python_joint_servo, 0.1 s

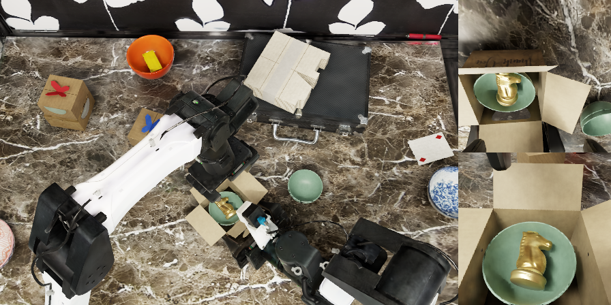R joints 52 112 18 73 5 2, 247 -7 25, 64 67 -37, 72 -69 0, 92. L joints -40 119 106 -73 12 -84, 300 12 116, -8 -22 -97, 70 -70 9, 75. Camera -1 -3 939, 40 2 -92, 1 -100 -2
right.servo_j([0.913, 1.956, 0.319, 1.268, 0.092, 0.039])
right.gripper.move(0.092)
left.servo_j([-0.692, 2.072, 1.849, -1.267, 0.207, -1.470])
left.gripper.move(0.075)

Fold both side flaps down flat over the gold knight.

left.servo_j([-0.708, 2.164, 1.964, -1.342, 0.161, -1.493])
left.gripper.move(0.076)
